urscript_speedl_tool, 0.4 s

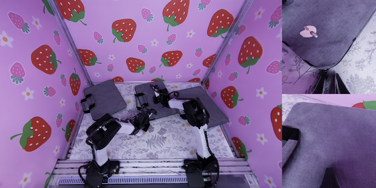R 118 834 659, -33 63 71, 91 0 42, 0. L 36 865 425, 39 75 53, 80 0 -59, 17. Camera 879, -1 77 64, 100 1 0

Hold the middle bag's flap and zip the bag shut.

speedl(in_tool([0.000, 0.000, 0.000, -0.01, -0.01, -0.01]), a=5) # right
rq_move(255) # right
speedl(in_tool([0.001, 0.026, 0.002, 0.33, 0.00, -0.35]), a=5) # left
rq_move(209) # left
